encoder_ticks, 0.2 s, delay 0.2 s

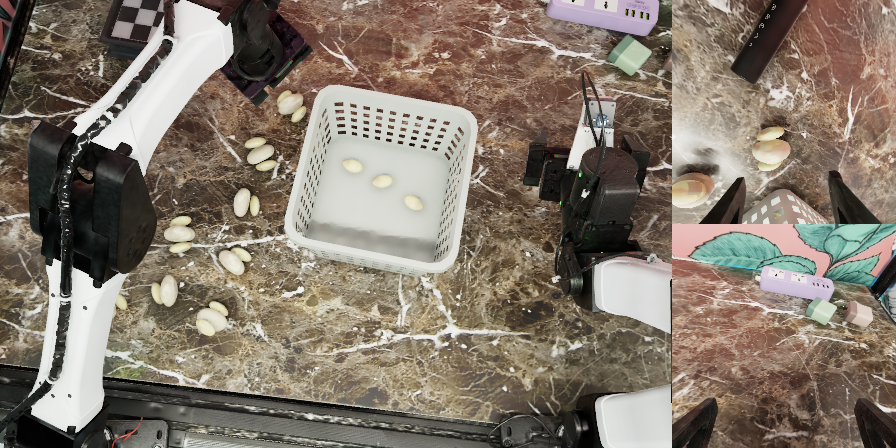R joints 3 89 22 41 14 -3, 381 -332 78, 87 -22 -44, -17 -97 15, 97. L joints -24 137 126 -62 3 -68, 482 72 86, 24 -17 -96, 64 -71 29, 57. Camera -10 -7 883, 33 0 -94, -1 -100 -1
2076,3064,2297,2515,2211,2016,97,1779,3605,3482,1342,2081,1275,57

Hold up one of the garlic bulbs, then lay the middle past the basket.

2076,3064,2297,2515,2211,2016,97,1773,3644,3520,1287,2093,1241,56
